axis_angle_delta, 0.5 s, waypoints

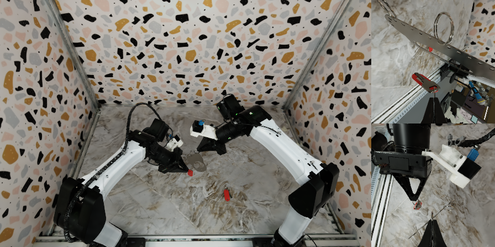R 283 2 252, -7 69 -72, 100 2 -9, 2. L 234 56 185, -12 -74 -66, -2 -66 75, 2. Camera -115 75 875, 64 -2 -77, -1 -100 2

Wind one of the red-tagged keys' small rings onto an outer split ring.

right position: 0.0 0.0 0.0; rotation: 0.64 0.73 0.24 0.1; gripper: 0.0
left position: -1.0 -1.3 -0.9; rotation: 0.52 -0.86 -0.01 2.8; gripper: 0.0
